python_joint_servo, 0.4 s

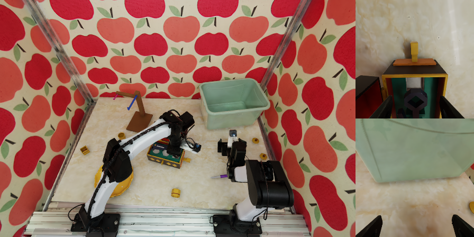R joints -2 93 19 50 4 -6, 380 -329 78, 91 -11 -40, -6 -99 13, 93. L joints -48 134 127 -80 5 58, 303 -52 105, -4 -10 -99, -96 28 1, 61. Camera -87 -64 885, 61 2 -79, 1 -100 -1
right.servo_j([-0.037, 1.623, 0.335, 0.875, 0.068, -0.113])
right.gripper.move(0.093)
left.servo_j([-0.830, 2.340, 2.213, -1.389, 0.094, 1.018])
left.gripper.move(0.061)

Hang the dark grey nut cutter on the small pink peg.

left.servo_j([-0.837, 2.342, 2.192, -1.372, 0.063, 1.004])
left.gripper.move(0.062)
